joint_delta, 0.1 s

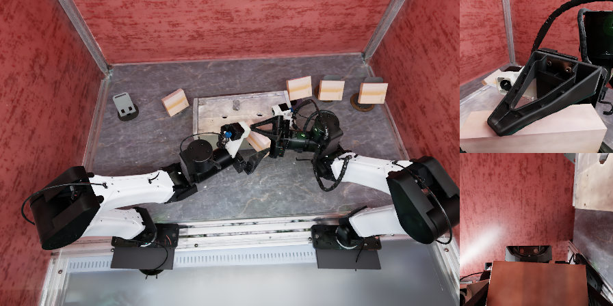R joints 29 80 27 53 -54 91, 237 -22 222, 14 99 -2, 0 -2 -100, 73. L joints -56 72 26 43 -1 0, 222 -24 229, 56 -82 -6, -82 -57 0, 88. Camera -138 35 845, 46 2 -89, 1 -100 -1

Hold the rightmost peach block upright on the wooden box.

R500500500500500500460 L500500500500500500459
